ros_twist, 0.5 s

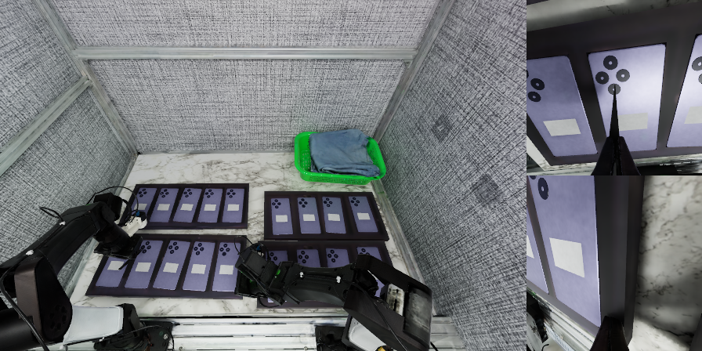R 133 19 29, 7 55 -83, -1 -83 -55, 0. L 208 372 76, -2 1 -100, -15 -99 0, 5. Camera -47 -58 800, 64 2 -77, 3 -100 0

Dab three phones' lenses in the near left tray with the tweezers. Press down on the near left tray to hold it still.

right_twist: {linear: {x: 0.000, y: 0.000, z: 0.000}, angular: {x: 0.00, y: 0.00, z: 0.00}}
right_gripper: {position: 0.000}
left_twist: {linear: {x: 0.000, y: 0.000, z: -0.020}, angular: {x: 0.00, y: 0.00, z: 0.00}}
left_gripper: {position: 0.000}
